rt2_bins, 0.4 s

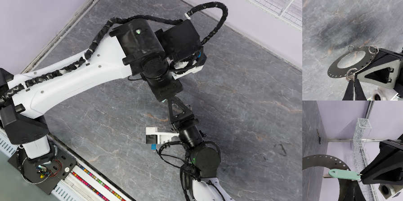R 344 63 162, 46 87 16, -12 -12 99, 2. L 351 83 192, 11 -25 -96, -48 -86 17, 2. Camera 169 7 769, 22 16 -96, 58 -81 0

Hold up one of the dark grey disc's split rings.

0 128 128 128 128 128 128 255 127 129 128 129 130 128 255
